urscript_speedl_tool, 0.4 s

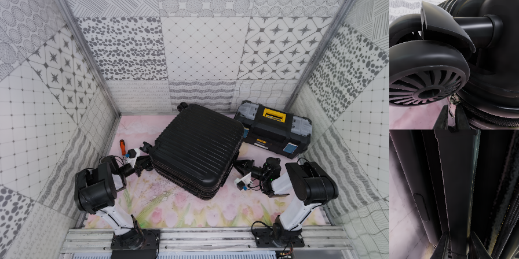R 213 819 426, -80 25 55, -20 -97 15, 23. L -233 789 444, 76 13 64, 65 -2 -76, 7. Camera 895, 0 78 62, 100 0 0

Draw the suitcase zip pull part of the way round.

speedl(in_tool([0.000, 0.000, 0.000, 0.00, 0.00, 0.00]), a=5) # right
rq_move(255) # right
speedl(in_tool([-0.005, 0.035, -0.030, 0.25, -0.23, -0.07]), a=5) # left
rq_move(249) # left
